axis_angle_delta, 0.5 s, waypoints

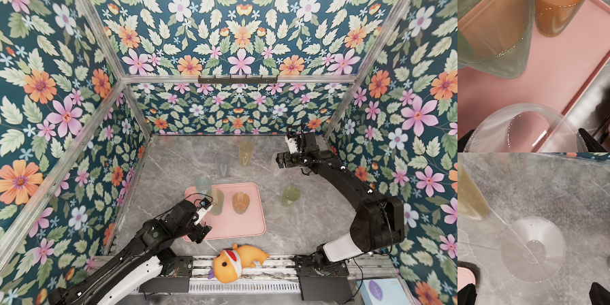R 409 -213 195, 61 15 -78, 22 -97 -1, 92. L 142 168 126, 43 -43 -79, -71 -71 0, 81. Camera -119 63 888, 63 0 -78, -1 -100 0

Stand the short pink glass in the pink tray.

right position: 0.0 0.0 0.0; gripper: 9.3
left position: 1.1 -0.9 -2.2; rotation: -0.62 -0.79 -0.01 3.3; gripper: 7.6
